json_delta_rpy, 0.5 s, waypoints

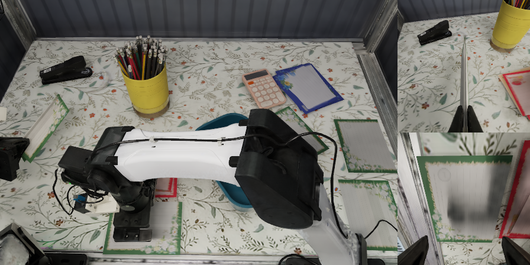R 103 92 65, -1 -3 -100, 100 1 -1, 88. L 234 359 143, 83 -23 -50, -26 -97 1, 4. Camera -129 -41 704, 57 3 -82, 2 -100 -2

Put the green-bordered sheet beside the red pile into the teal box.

{"right": {"position": {"x": 1.3, "y": 3.3, "z": -58.3}, "rotation": {"roll": -0.2, "pitch": 0.2, "yaw": 0.2}, "grip": 1.00}, "left": {"position": {"x": -0.3, "y": 0.0, "z": -0.3}, "rotation": {"roll": 0.0, "pitch": 0.1, "yaw": 0.0}, "grip": 0.00}}
